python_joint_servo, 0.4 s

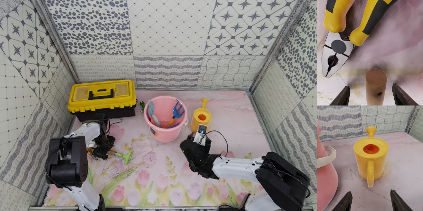R joints 48 89 36 13 59 34, 327 -143 115, 90 -25 -35, -26 -96 2, 61. L joints 2 99 58 -48 -1 -73, 287 317 16, -1 0 -100, 97 -24 -1, 67. Camera -108 56 889, 63 0 -78, 0 -100 0
right.servo_j([0.841, 1.547, 0.623, 0.228, 1.023, 0.590])
right.gripper.move(0.061)
left.servo_j([0.031, 1.724, 1.007, -0.839, -0.013, -1.278])
left.gripper.move(0.067)

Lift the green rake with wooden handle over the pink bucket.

right.servo_j([0.903, 1.399, 0.694, -0.164, 1.004, 0.978])
right.gripper.move(0.093)
left.gripper.move(0.007)
